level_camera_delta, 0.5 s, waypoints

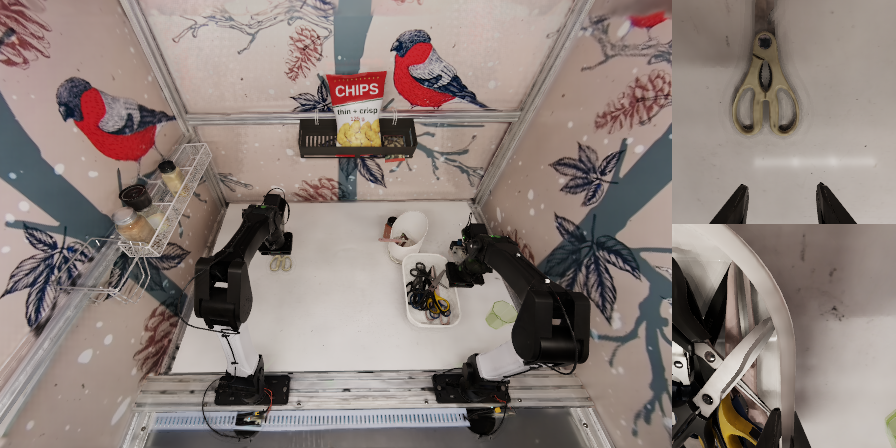R 374 791 426, -9 99 10, 99 9 -4, 2. L -191 761 530, 0 98 20, 100 0 1, 41. Camera 883, 0 76 65, 100 0 0

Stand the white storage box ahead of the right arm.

R553518480488493503498 L500500500500500500499
